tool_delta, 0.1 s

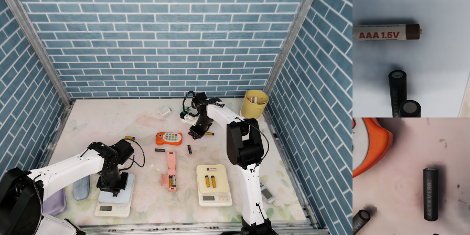R 105 819 607, -18 98 11, 60 2 80, 30. L -227 794 320, -4 100 -5, 100 4 -6, 13. Camera 866, 1 75 66, 100 -1 0

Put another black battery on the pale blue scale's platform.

R510512491500503495501 L508509492496504500487
